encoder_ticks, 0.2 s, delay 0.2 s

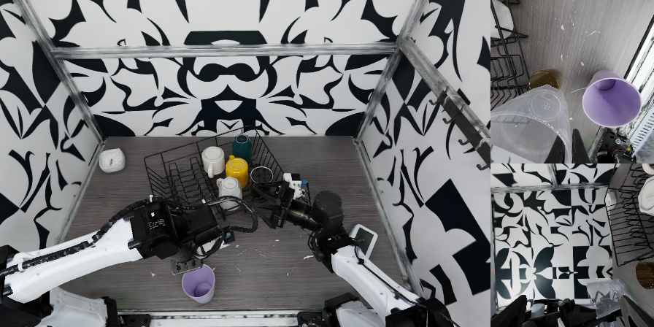R joints 17 60 26 34 -47 90, 263 -94 270, 43 90 0, -2 0 -100, 95. L joints -67 82 81 -79 -12 11, 139 73 211, 25 -6 -97, -94 -24 -23, 6. Camera -121 -56 889, 63 -1 -78, -1 -100 0
2245,2736,2343,2431,1509,3077,95,1281,2981,2974,1147,1907,2169,6

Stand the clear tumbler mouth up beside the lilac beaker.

2245,2736,2343,2431,1509,3077,96,1274,3112,3036,1252,1932,2176,0
